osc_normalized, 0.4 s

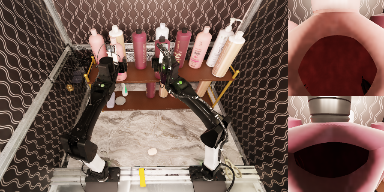R 501 -45 480, 100 3 1, 3 -100 5, 77. L 497 202 472, 100 -5 -6, -6 -100 -1, 79. Camera -122 51 907, 63 1 -78, -1 -100 -2

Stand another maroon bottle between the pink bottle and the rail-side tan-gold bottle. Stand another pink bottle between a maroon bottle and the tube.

[0.001, 0.003, -0.006, -0.002, 0.001, 0.006, 0.22, -0.001, 0.001, -0.009, 0.001, 0.013, -0.008, 0.15]
